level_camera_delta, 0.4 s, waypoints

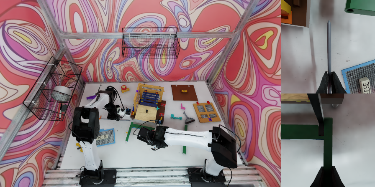R 92 820 302, 8 92 38, 98 1 -21, 14. L -163 840 455, 23 97 -10, -7 -8 -99, 5. Camera 905, 0 77 63, 100 1 0

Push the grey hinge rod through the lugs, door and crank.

R500500500500500500486 L487486551545512490495
